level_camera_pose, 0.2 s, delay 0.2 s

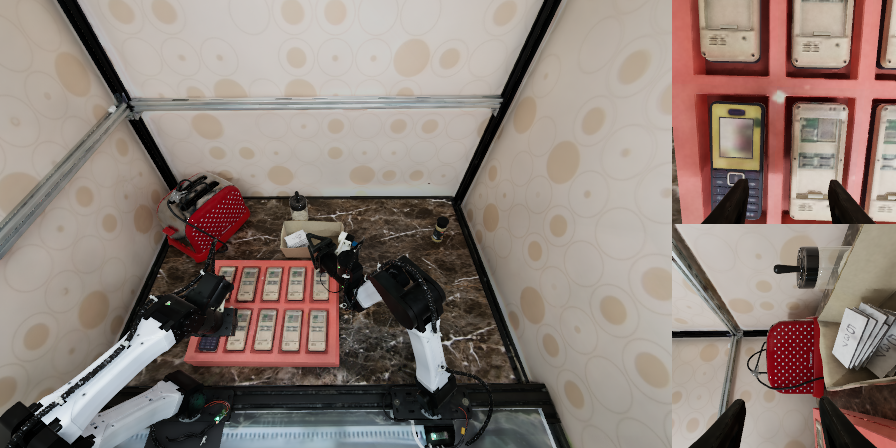R -75 748 551, -65 1 76, 0 100 -1, 56. L -299 785 303, 0 95 31, 100 -1 2, 56. Camera 885, 0 77 64, 100 0 0
R481687388435501576500600499056 L425696326500595531600499502056

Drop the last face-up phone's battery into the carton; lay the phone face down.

L418698325501595530600500496061
